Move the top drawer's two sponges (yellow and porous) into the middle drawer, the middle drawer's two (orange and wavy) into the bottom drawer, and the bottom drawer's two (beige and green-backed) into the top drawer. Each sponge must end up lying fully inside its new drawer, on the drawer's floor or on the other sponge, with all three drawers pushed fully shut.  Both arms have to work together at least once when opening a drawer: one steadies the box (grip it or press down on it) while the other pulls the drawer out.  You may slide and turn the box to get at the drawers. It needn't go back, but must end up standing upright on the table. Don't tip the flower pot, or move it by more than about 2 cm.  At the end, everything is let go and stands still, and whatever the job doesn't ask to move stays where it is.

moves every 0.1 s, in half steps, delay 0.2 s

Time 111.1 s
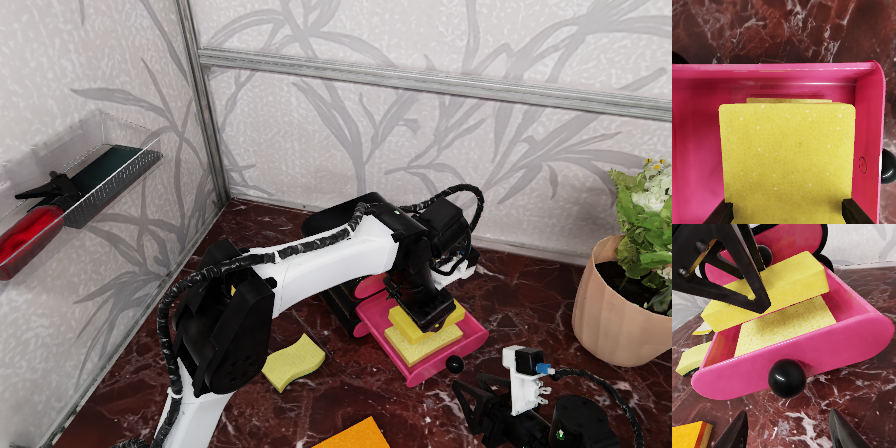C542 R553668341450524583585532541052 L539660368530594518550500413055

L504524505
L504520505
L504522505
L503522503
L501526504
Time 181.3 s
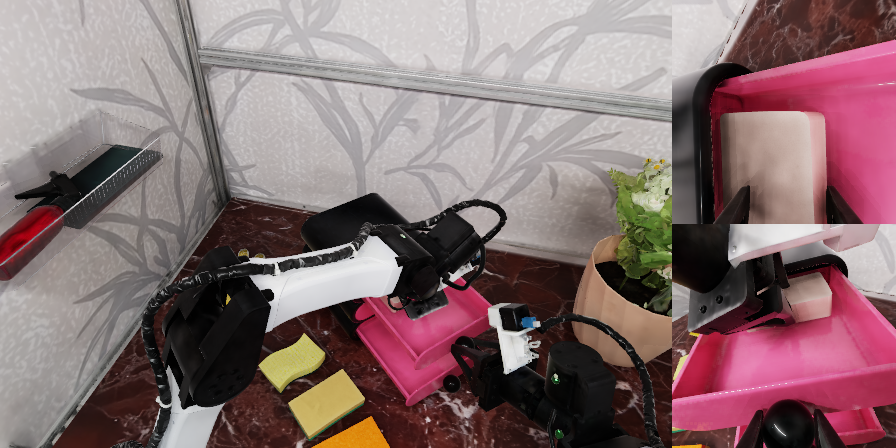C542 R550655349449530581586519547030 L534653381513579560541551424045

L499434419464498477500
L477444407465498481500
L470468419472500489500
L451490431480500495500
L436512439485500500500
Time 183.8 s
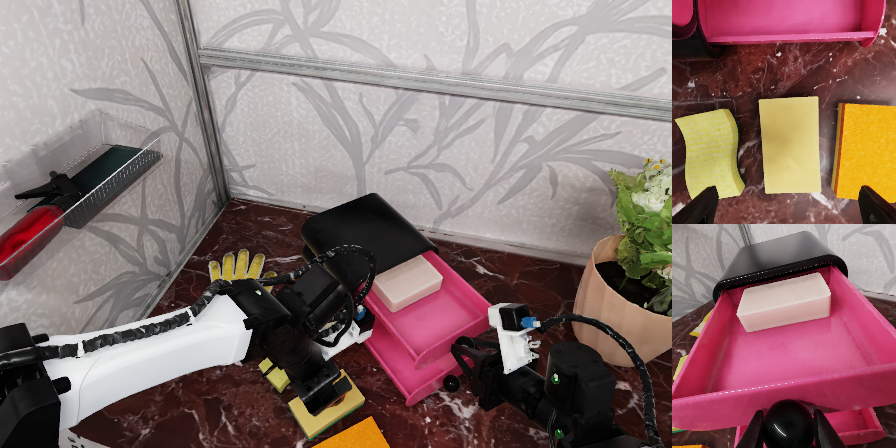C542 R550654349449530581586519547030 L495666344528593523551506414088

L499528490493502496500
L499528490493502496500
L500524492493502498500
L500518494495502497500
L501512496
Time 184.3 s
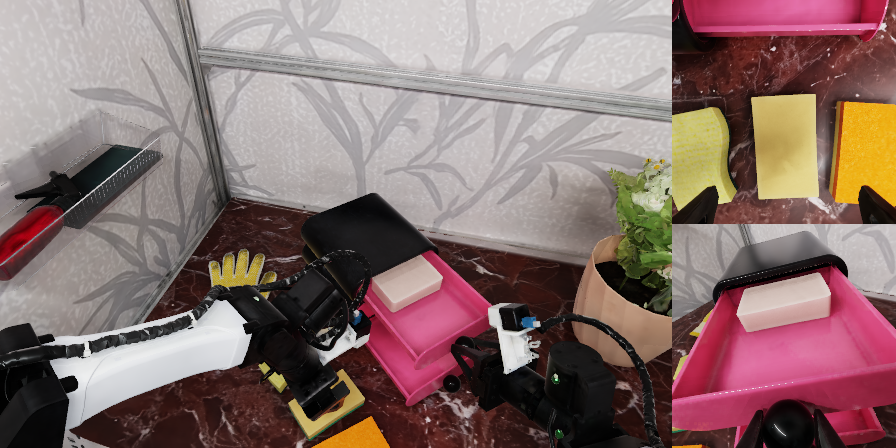C542 R550654349449530581586519547030 L495669343529593520551502414088

L500514494
L500514494
L500514494
L498510494
L499506498
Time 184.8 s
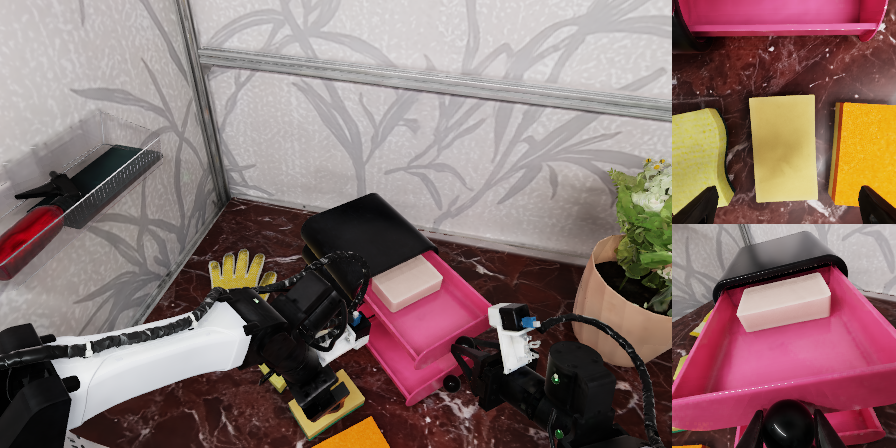C542 R550654349449530581586519547030 L495670343530593520551501414088

L499504498
L500504500
L499504498
L499504498
hold
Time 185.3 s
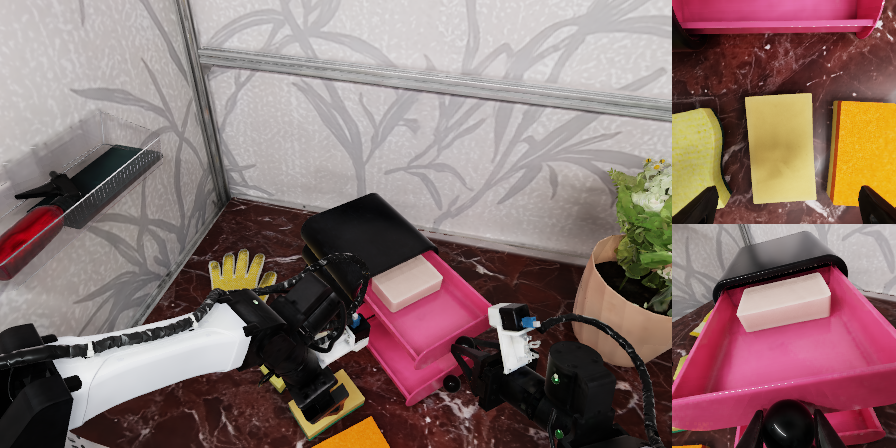C542 R550654349449530581586519547030 L495670342531593519551501414088

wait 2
L504526507500496500500
L508552512500492500500
L508548512500492500500
L509544516502490499500
L514530521507490496500
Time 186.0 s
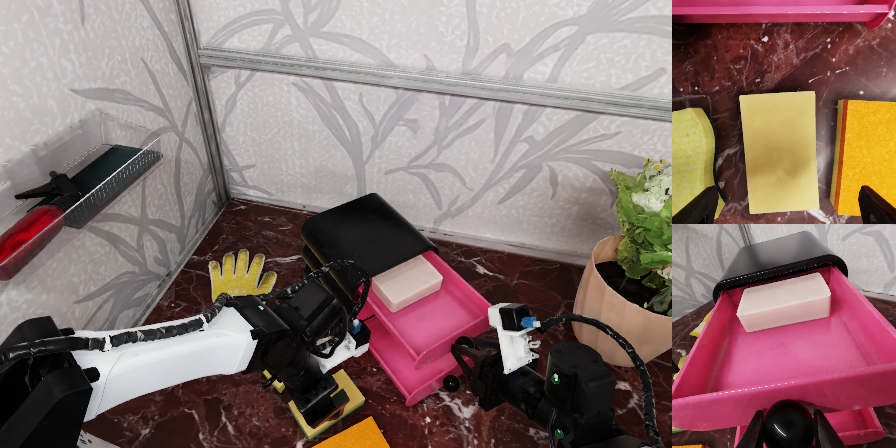C542 R550654349449530581586519547030 L494678342528595516551499414088

L513534521507490496500
L506534515506492498500
L506526515506494498500
L506518515505494496500
L506514513506496498500
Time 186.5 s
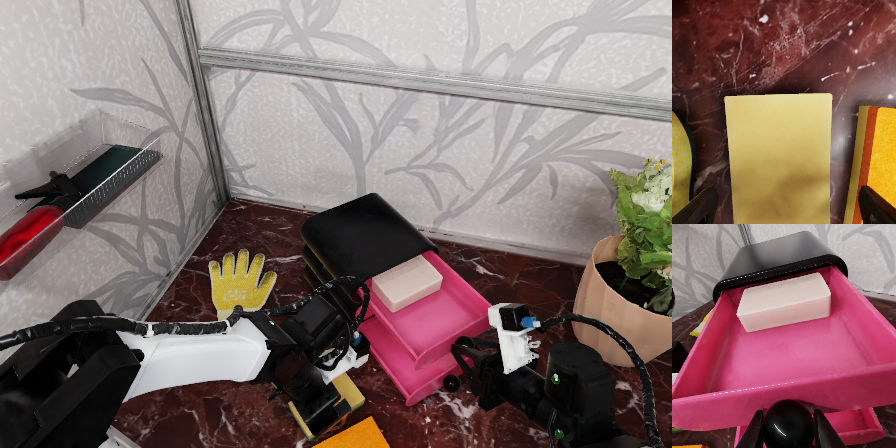C542 R550654349449530581586519547030 L495685343529594517554499416088

L505514509506496498500
L502516508504496499500
L500516508504496499500
L500514508
L502506508
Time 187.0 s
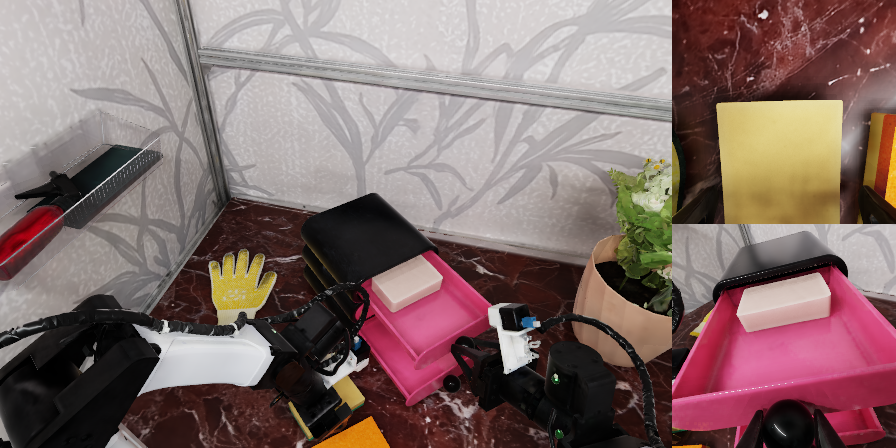C542 R550654349449530581586519547030 L496689343530594518554499416088

L502502508
L500500508
L500500506
L497500505
L497500505
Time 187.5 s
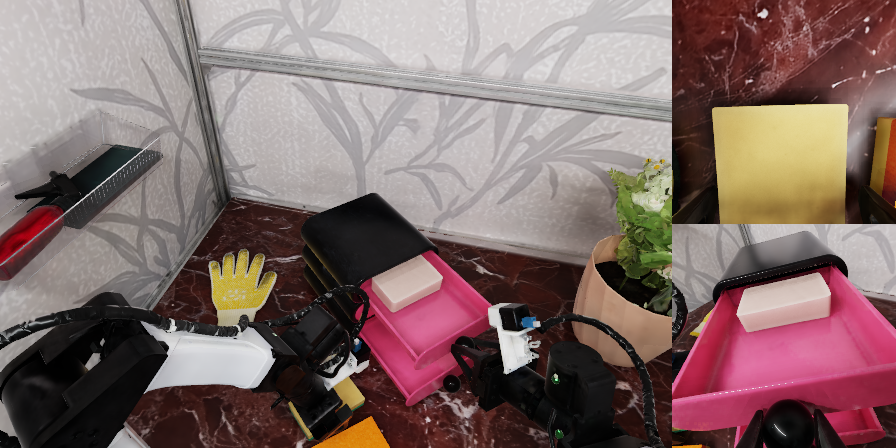C542 R550654349449530581586519547030 L497690344531593519554499416088

L497500503
hold
L499500502501498502462
L500500500501498502462
L500500500500500500479
L500500500500500500494
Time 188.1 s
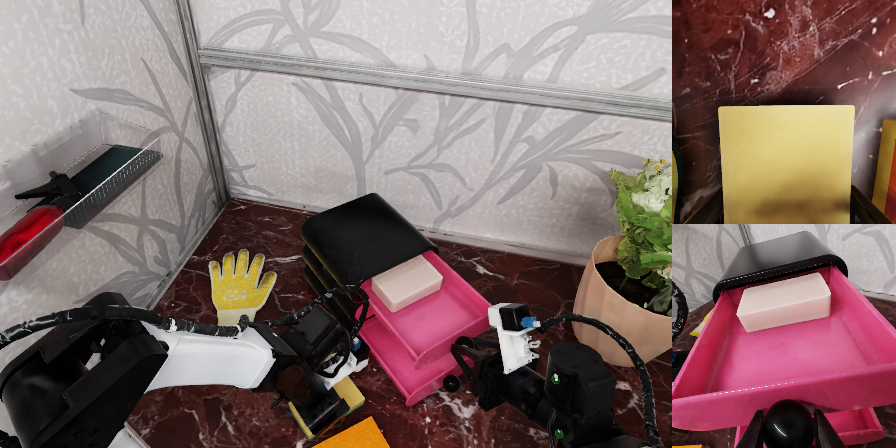C542 R550654349449530581586519547030 L496690344530593520555500417056

L501500502500500500494
L502500499500500500494
L500500500500500500504
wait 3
L502472499
L502448499
L504404501
L507368504501502498500
L506348500502504499500
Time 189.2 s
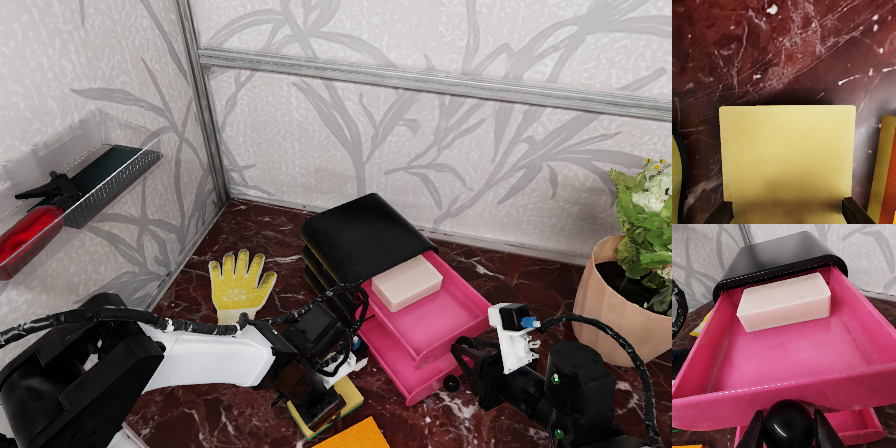C542 R550654349449530581586519547030 L496686345529594519556500417056

L499350490497506503500
L490360480492508509500
L488364472490510509500
L500370477492510509500
L514376483492512509500
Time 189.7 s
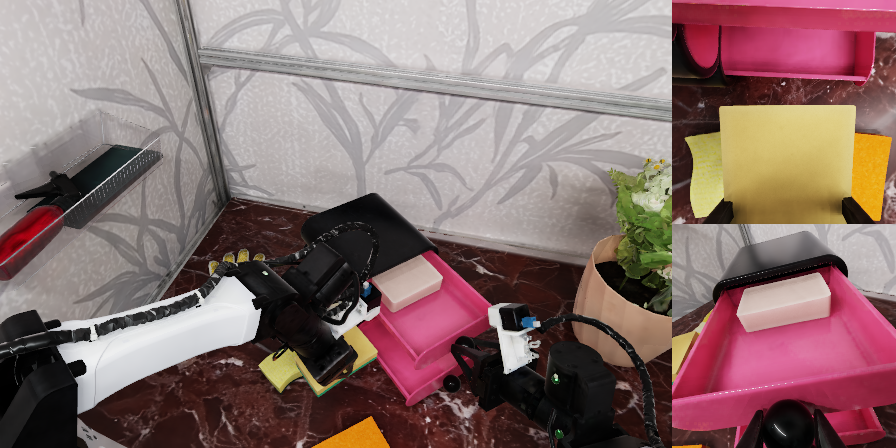C542 R550654349449530581586519547030 L500655349533592524555502417056

L536422496490510509500
L552468508489508512500
L560500512489506512500
L542504507492504509500
L548494515
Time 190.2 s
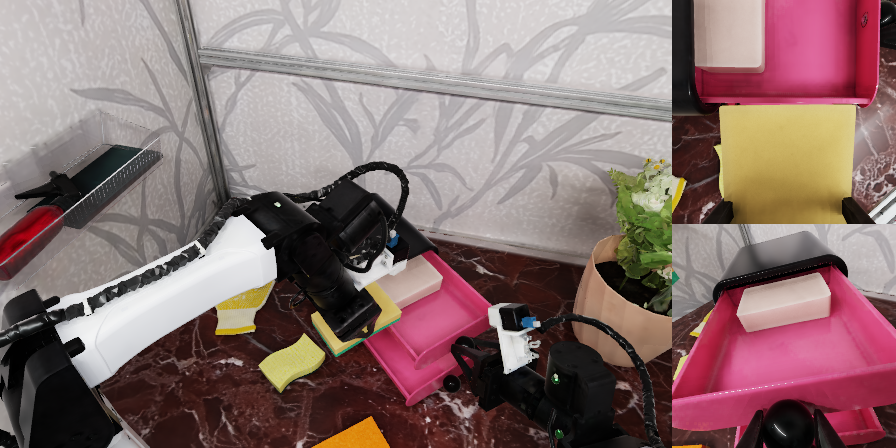C542 R550654349449530581586519547030 L510639352531593520551501414056

L554486522
L574484532
L557494523
L554498522
L557494523
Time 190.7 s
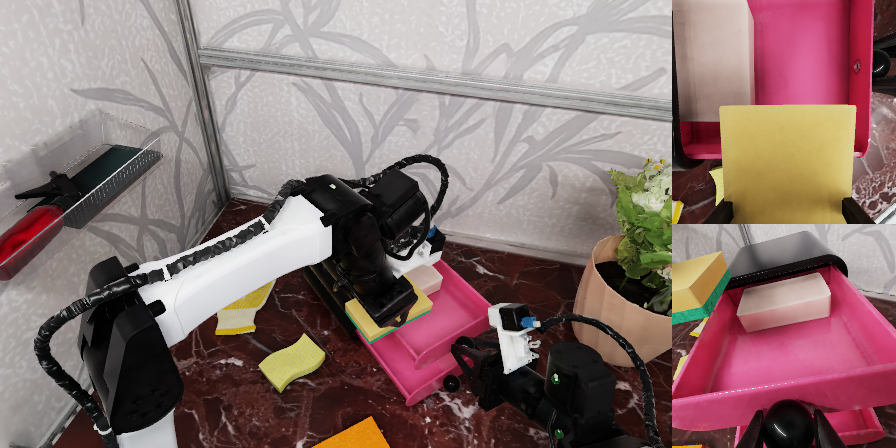C542 R550654349449530581586519547030 L523639358531593518550501413056

L574488532
L556494521
L549510517
L549520517
L544516516
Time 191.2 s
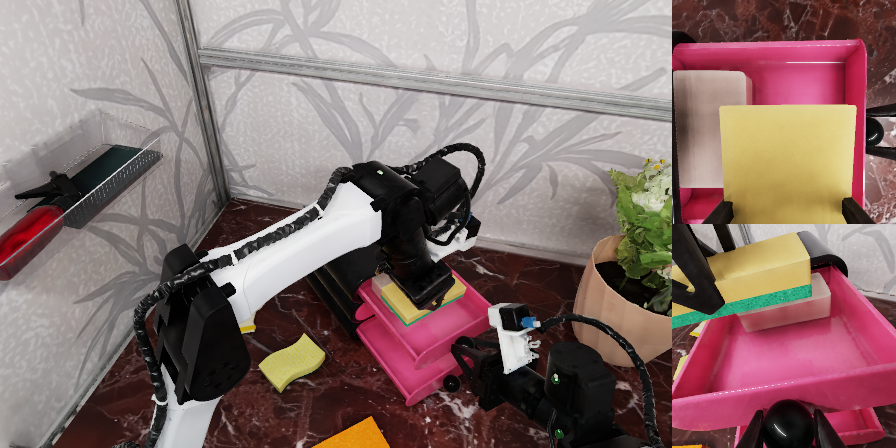C542 R550654349449530581586519547030 L535639364531593519550501414056

L527538507
L505548494
L501546496
L506528498
L511506503507500490500
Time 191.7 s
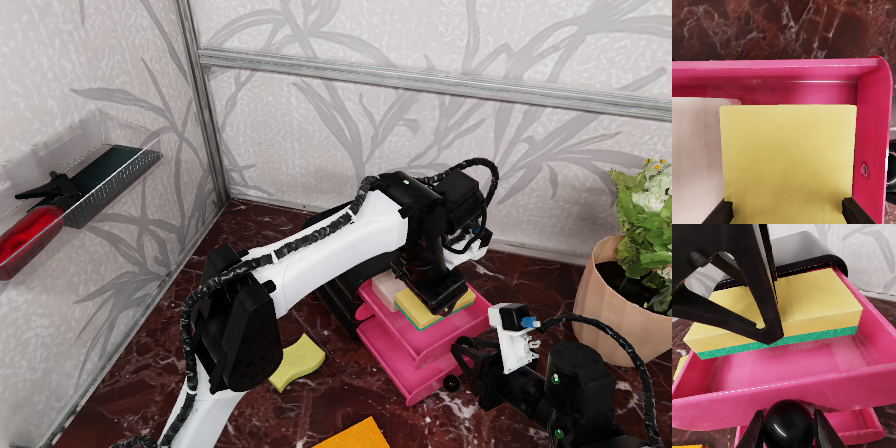C542 R550654349449530581586519547030 L540651366526595515550500414056

L511494503507500490500
L509482502507500490500
L509476502507500490500
L506482498507500490500
L503488497506500492500
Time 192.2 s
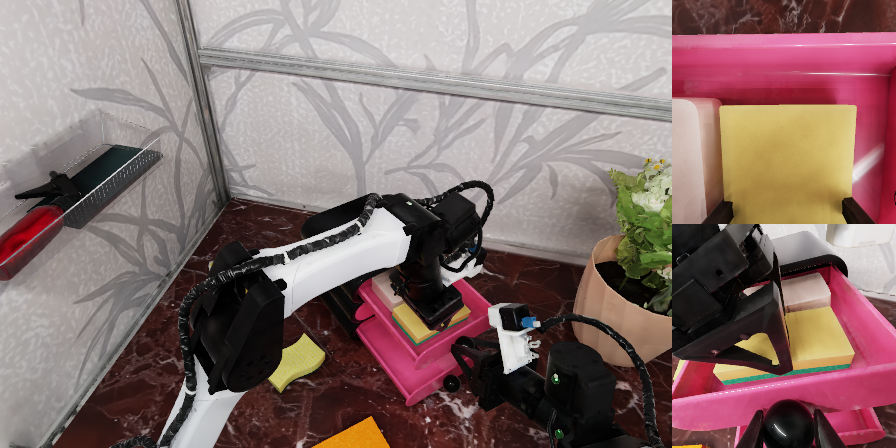C542 R550654349449530581586519547030 L541656367527595516551500414056

L503490497506500492500
L503492497505500494500
L503490497
L503490495
L500490494
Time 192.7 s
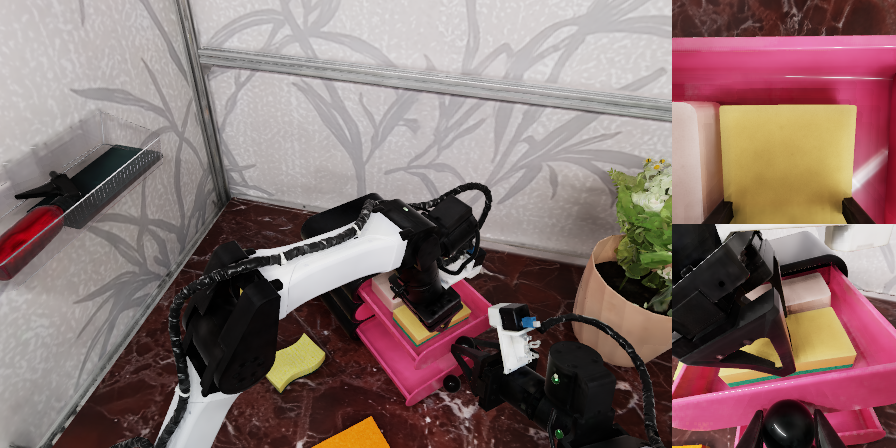C542 R550654349449530581586519547030 L541657367529594518551500414056

L500490494
L500490494
L500488494
L500490494
L500490494
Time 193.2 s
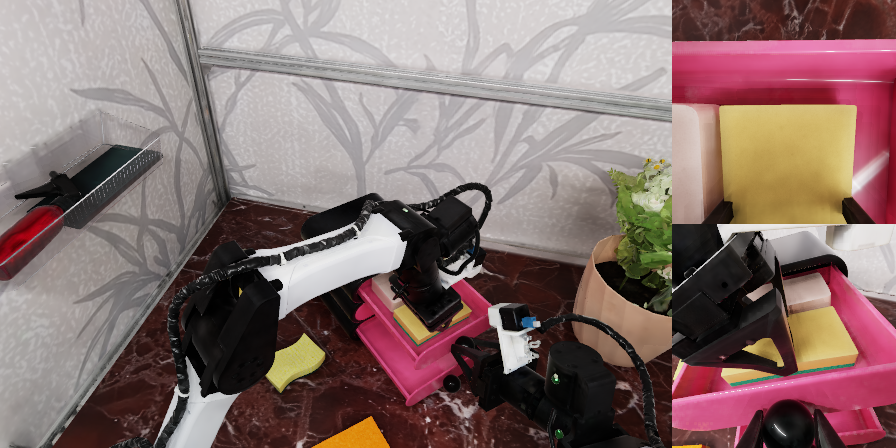C542 R550654349449530581586519547030 L541657367529594518551501414056

L500490494
L499490496
L499492498
L498494501
L498496501
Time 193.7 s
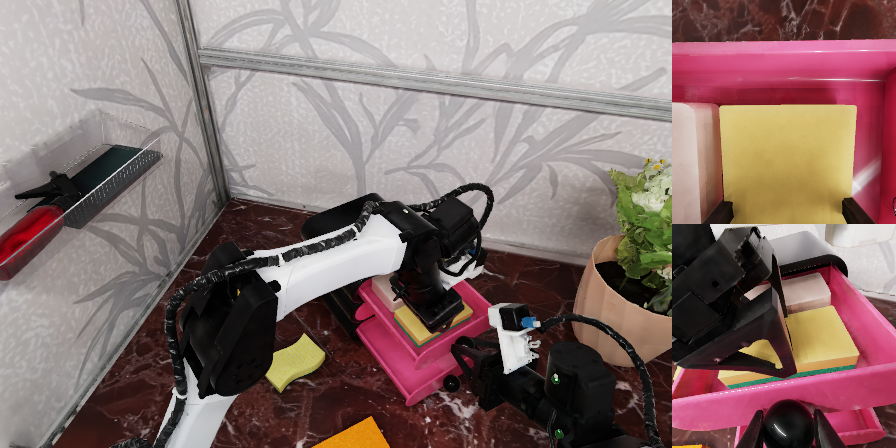C542 R550654349449530581586519547030 L541657366530594519551501414056

L498496501
hold
hold
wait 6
L501498502500500500522
L501498502500500500522
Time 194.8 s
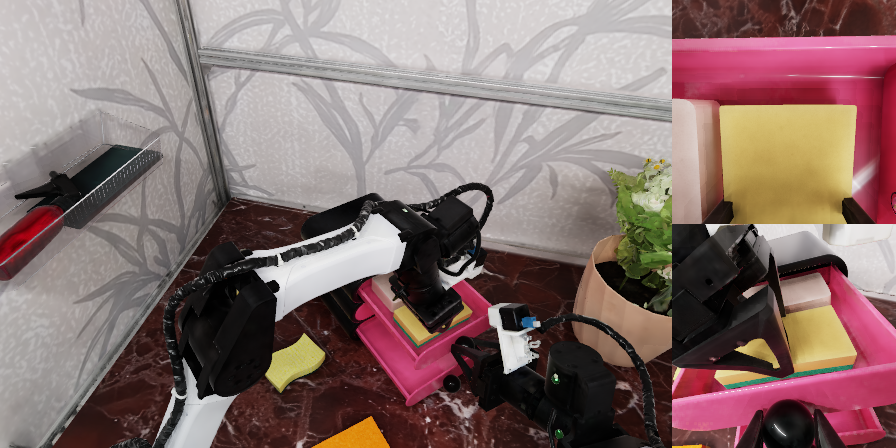C542 R550654349449530581586519547030 L541656366530594518551501414056

L502498501500500500514
hold
hold
hold
L496474499
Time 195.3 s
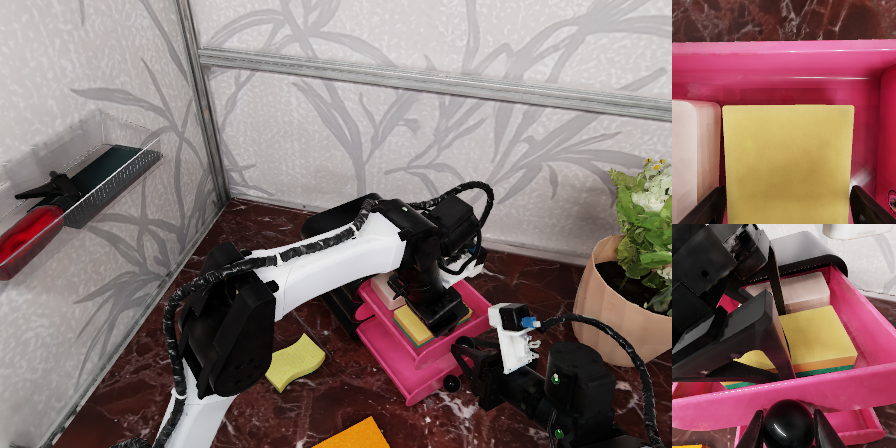C542 R550654349449530581586519547030 L541655366530594519551501414077

L493446496
L493444496
L475456478
L452472458494502508500
L444470452494500508500
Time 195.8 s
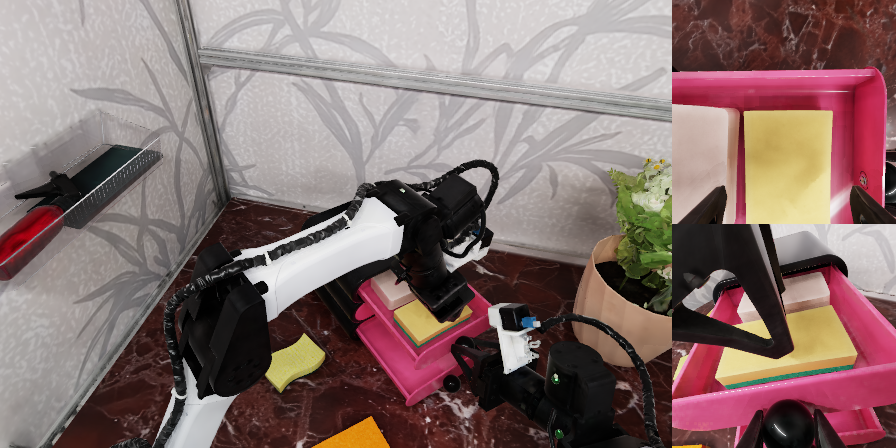C542 R550654349449530581586519547030 L541645367533592521551501414077

L436476444
L434492438
L429512429
L457514452
R489500518 L465510458
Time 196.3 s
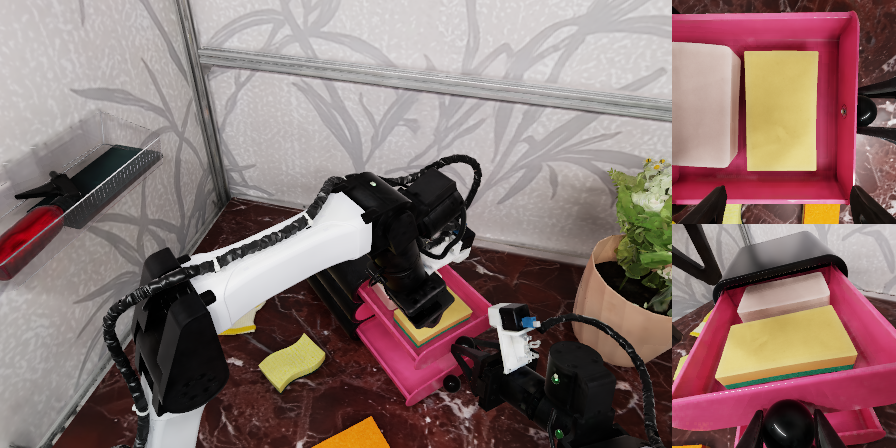C542 R550654349449530581586519547030 L528640355529594518551501414077

R475498536 L460510457
R468498555 L446514443
R474498547 L460508457
R471498550 L465514460
R464498561 L462530457
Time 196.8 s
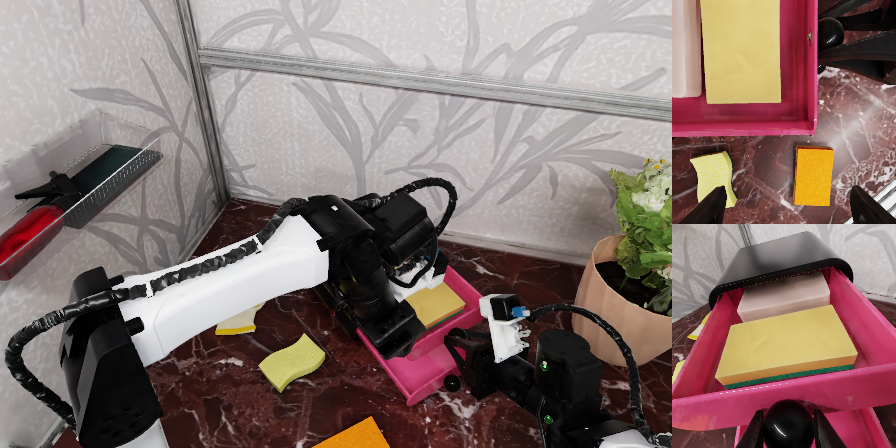C542 R547654355449530581586519547030 L517639345530594517550500414077

R454496576 L450546444
R451496581 L459556445501500502505
R452496577 L474566453504500499505
R452496577 L484582459
R466498554 L496564478
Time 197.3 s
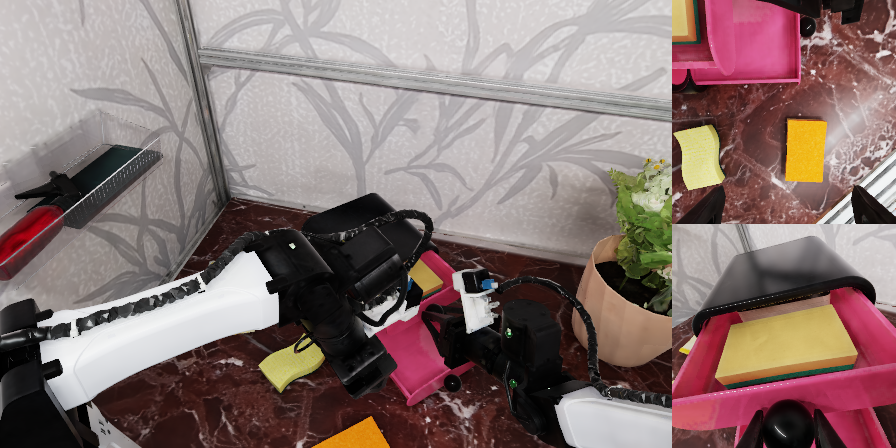C542 R539654368449530580586519548030 L508645334530594517549500413081

R469498544 L501562483
R472498539 L506564484505498494500
R467496549 L500582471
R474496539 L500564479
R473498537 L503562480503498497507
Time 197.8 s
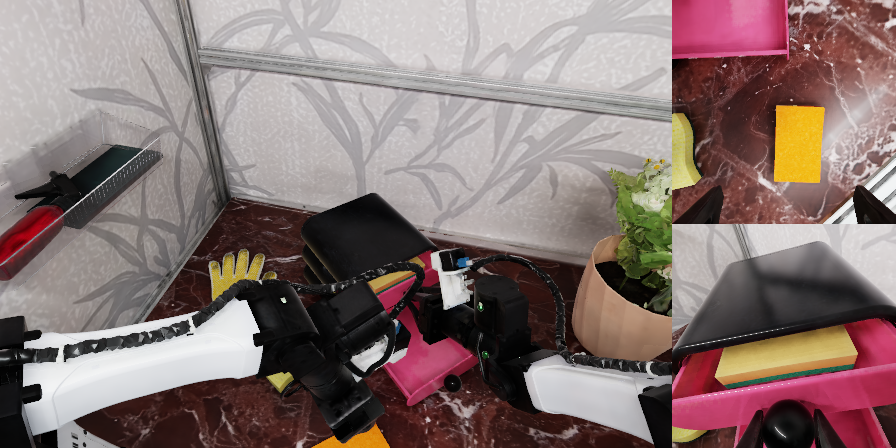C542 R534654377449531580586519548030 L505659327529594516548500412081

R473498537 L505566480505498494507
R475498535 L501560481
R482498524 L500540492
R489498512 L507516504505496494500
R490498509502504501522 L506510507505496496500
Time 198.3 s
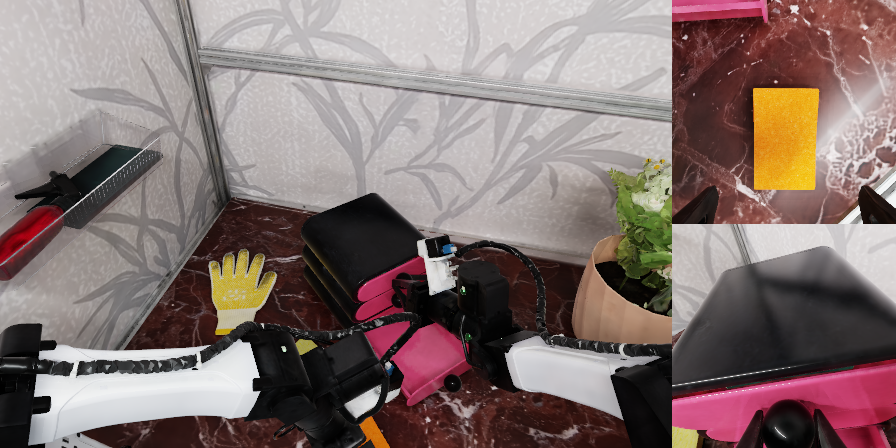C542 R530654383449531580586519548030 L503670322529594516547500412088

R490498509502504501522 L501514504
R490498509502504501520 L496516501
R498504509 L496516501
R504508507 L496516499
R506508507 L498510501
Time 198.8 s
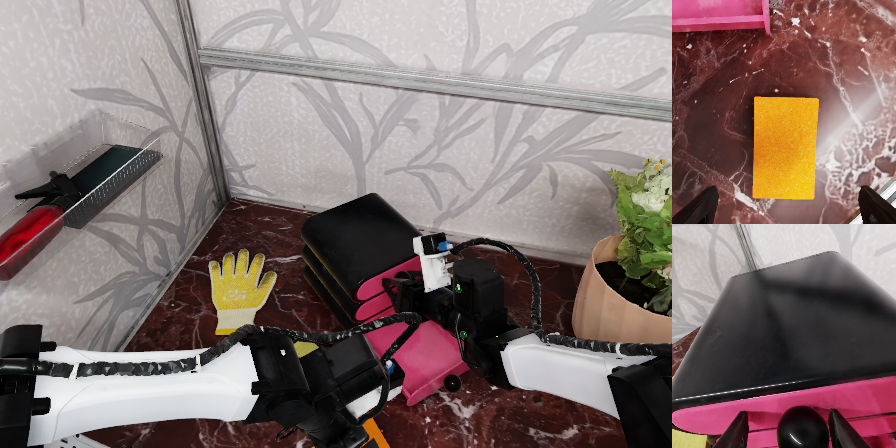C542 R528653383448530580585520548051 L505669322531593518548500413088

R506506507 L500506500
R522510481 L500504500
R537514454 L498504501
R549520432 L498504499
R556506419
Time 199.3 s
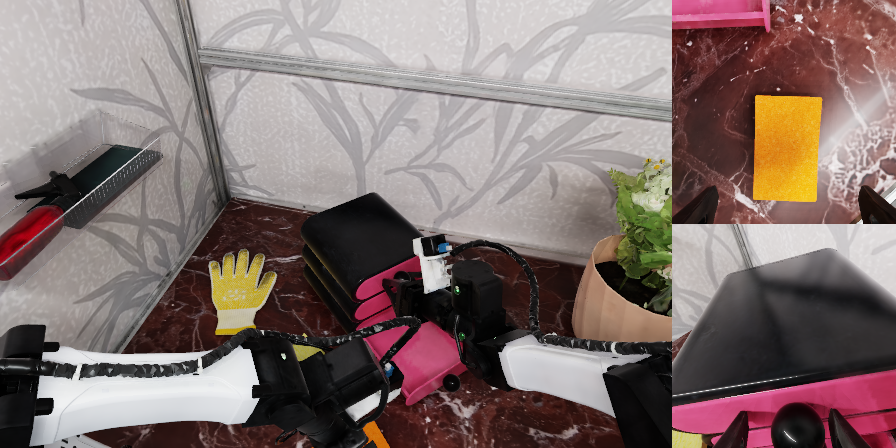C542 R529657382449531581586520547051 L505670323531593519549501413088

R552474429511498503500
R555464432516498504500
R553472430516496504500
R548486428511496503500
R545492424511494501500
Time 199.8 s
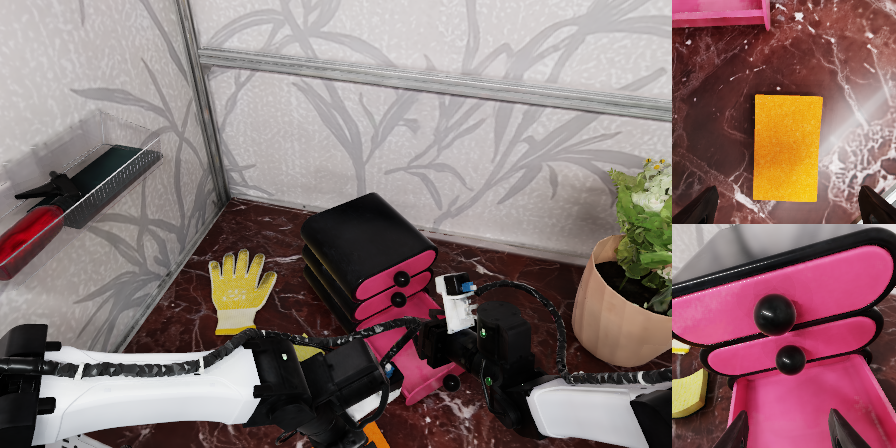C542 R539663366451534581587520544051 L504671323531593519549501413088

R545492424511494501500
R545490426511494501500
R543496427511494503500
R543504427511494503500
R537508429511492501500
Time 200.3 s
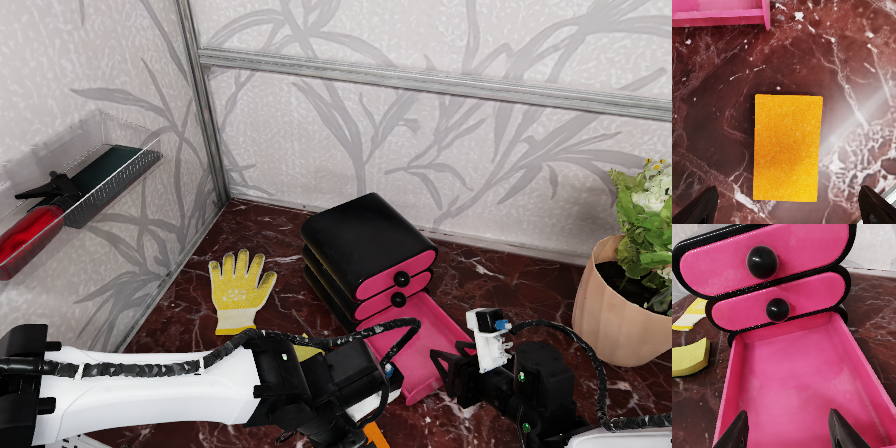C542 R549667353452534581588521543051 L504671323531593519549501413088

R528516446506494507500
R515514464503496512500
R507518475500498515500
R504520478498498513500
R505518482495500512500
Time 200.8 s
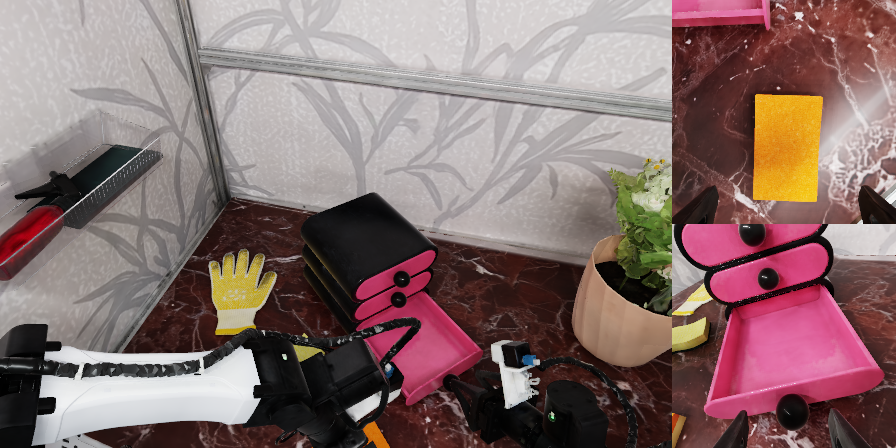C542 R554674344451533581587524543051 L504671323531593519549501413088

R502510487497500511500
R502512487497500511500
R504516484496500509500
R504516484496500509500
R504514484496498507500
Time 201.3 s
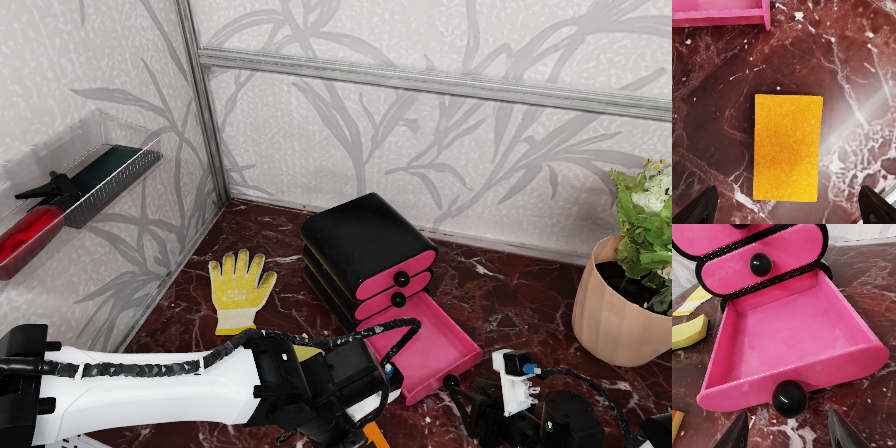C542 R555678343451533581587530540051 L504671323531593519549501413088

R504512484496498507500
R504508484496498507500
R504504484497498505500
R504502484
R504500484
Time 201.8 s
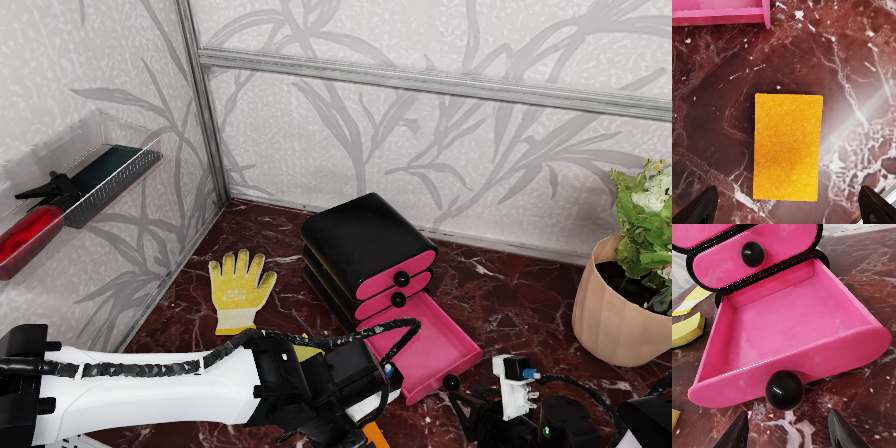C542 R555681343451533581586533539051 L504671322530593519549501413088

R504502484
R505504482
R504502486
R500498494
R498494499
